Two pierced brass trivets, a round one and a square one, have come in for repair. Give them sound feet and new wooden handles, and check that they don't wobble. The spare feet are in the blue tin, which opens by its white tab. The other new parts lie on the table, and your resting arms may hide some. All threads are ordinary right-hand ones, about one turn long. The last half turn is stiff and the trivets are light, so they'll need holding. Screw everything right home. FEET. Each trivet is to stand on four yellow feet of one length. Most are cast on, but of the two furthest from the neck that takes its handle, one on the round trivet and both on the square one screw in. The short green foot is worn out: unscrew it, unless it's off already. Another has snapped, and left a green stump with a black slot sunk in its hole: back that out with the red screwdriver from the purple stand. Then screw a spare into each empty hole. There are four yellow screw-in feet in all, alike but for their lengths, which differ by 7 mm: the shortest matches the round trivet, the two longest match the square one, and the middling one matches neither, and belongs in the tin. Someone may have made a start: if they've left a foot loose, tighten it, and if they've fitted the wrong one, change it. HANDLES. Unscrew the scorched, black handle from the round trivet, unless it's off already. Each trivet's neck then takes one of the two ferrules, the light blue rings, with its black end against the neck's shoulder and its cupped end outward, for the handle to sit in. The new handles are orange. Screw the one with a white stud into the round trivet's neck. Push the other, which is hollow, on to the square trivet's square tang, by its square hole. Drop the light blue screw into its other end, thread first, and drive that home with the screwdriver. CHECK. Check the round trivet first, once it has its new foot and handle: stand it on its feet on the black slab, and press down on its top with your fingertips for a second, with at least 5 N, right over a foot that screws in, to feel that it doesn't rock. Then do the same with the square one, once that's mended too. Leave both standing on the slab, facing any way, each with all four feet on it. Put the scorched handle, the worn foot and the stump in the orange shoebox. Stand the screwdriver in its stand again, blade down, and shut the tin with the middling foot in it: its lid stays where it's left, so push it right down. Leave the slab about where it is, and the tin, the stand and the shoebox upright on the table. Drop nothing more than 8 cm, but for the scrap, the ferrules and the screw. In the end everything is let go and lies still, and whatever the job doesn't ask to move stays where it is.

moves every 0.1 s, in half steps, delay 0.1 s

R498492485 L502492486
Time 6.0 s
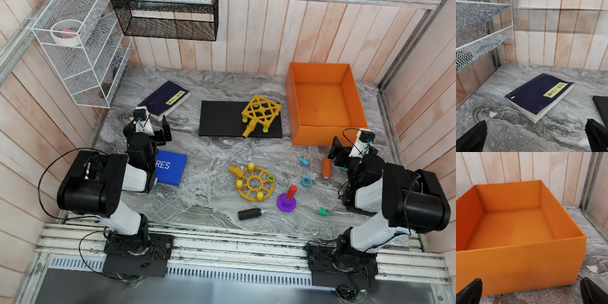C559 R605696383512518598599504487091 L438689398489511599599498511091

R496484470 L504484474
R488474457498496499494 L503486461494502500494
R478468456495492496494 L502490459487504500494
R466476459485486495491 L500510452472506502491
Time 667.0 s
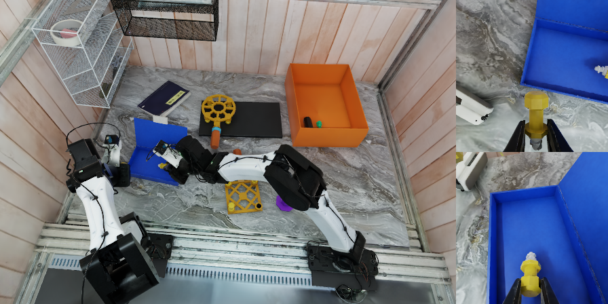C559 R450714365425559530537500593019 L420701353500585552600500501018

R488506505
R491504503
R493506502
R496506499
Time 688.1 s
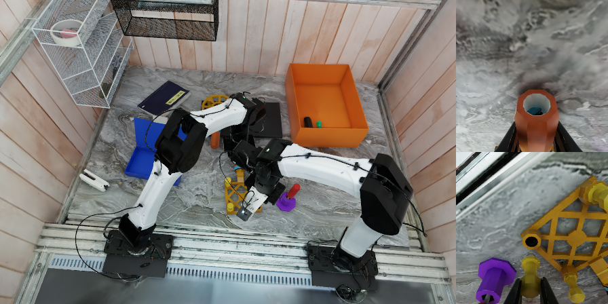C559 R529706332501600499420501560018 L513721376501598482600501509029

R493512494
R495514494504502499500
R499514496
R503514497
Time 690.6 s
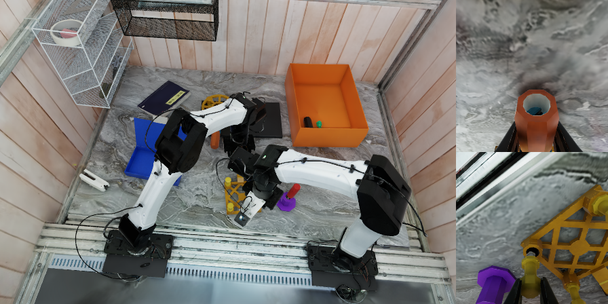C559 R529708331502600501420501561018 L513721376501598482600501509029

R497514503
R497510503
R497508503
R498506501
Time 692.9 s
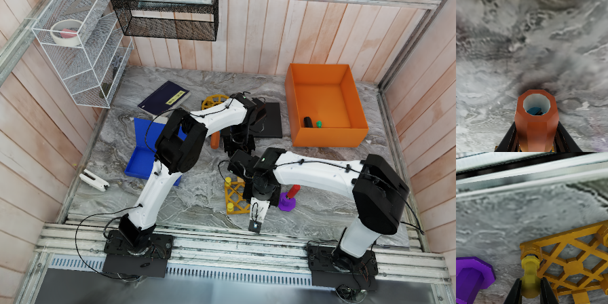C559 R529711331502600502403501525018 L513721376501598482600501509029

R500516500497626503500
R500516500496652505500
R502516501496662505500
R502516499496668505500
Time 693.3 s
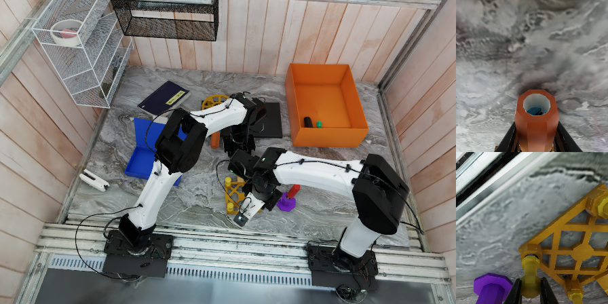C559 R529711331502600501435500576018 L513721376501598482600500509029

R504516499499670504500
R504516499499674504500
R504516499499674504500
R504516499499674504500
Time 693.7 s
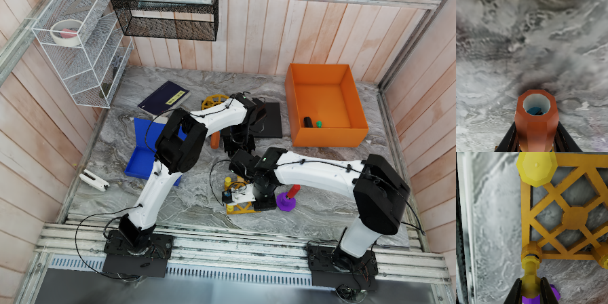C559 R528711331501600501509499600018 L513721376501598482600500509029

R506516500501674504500
R506516500501674504500
R507514498501672504500
R507514498499672502500
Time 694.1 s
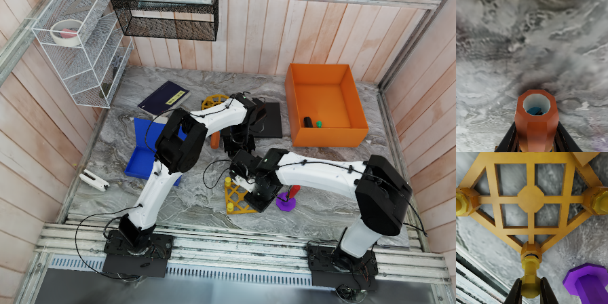C559 R528712331499600501579500561018 L513721376501598482600500509029

R507514498499672502500
R507514498499674502500
R507514498500672500500
R507514498500672500500
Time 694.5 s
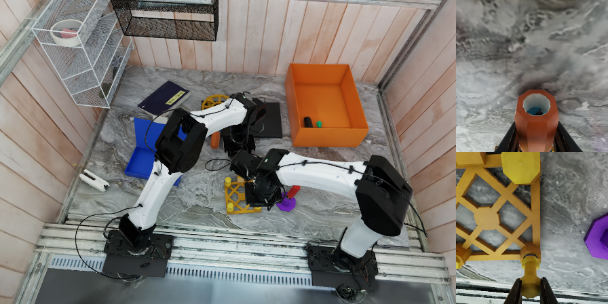C559 R528712331499600501599501484018 L513721376501598482600500509029

R507514498501624498500
R506514500503578497500
R506512500504540495500
R506512500504522495500
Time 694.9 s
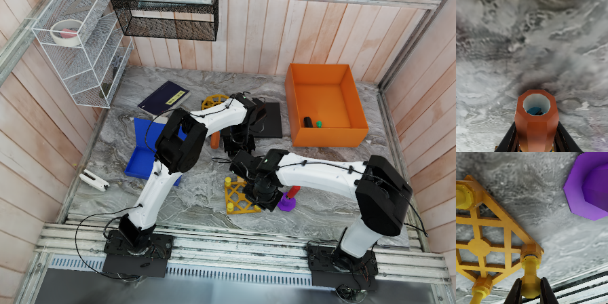C559 R528712331499600502579502439018 L513721376501598482600500509029

R506512500502512494500
R506512500502506494500
R506512500502502494500
R506512500
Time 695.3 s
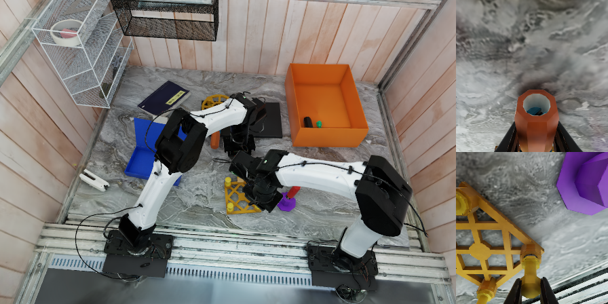C559 R528712331499600503576502435018 L513721376501598482600500509029

R506512500
R506512500
R506512500
R506512500
R506512500
R504506501494498500500
R501498502488500505500
R501498502491500503519
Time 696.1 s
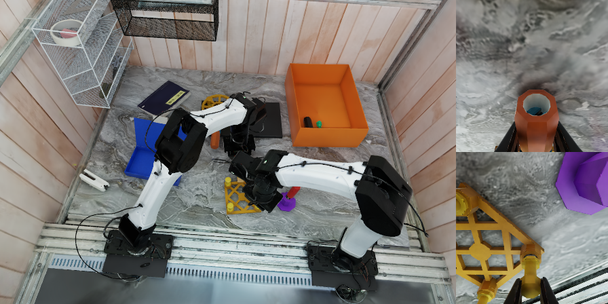C559 R528712331499600502575502434018 L513721376501598482600500509029

R498498499491498503519
R497496497495494503512
R496488501497494503500
R498486501499496504500
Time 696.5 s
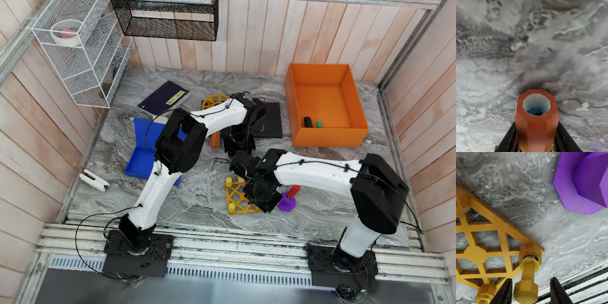C559 R528713331499600499575500433036 L513721376501598482599501511029

R497486503499496504500
R497488503501452504500
R497488503503408505500
R496490505505372504500
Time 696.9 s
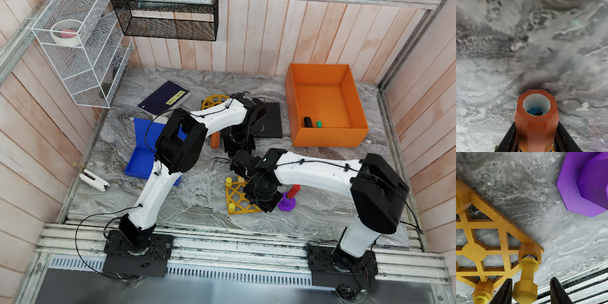C559 R528713331499600497585500447036 L513721376501598482599501511029

R496490505505354504500
R496490505505344504500
R496490505507340504500
R494490507507338506500
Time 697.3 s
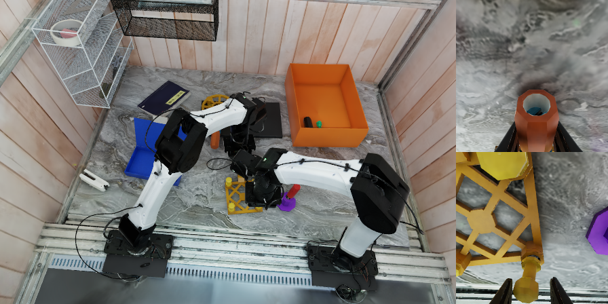C559 R528713330499600497599501515036 L514721376502598482599500510029

R494492507507338506500
R494492507507336506500
R494492507507336506500
R492492506507336506500
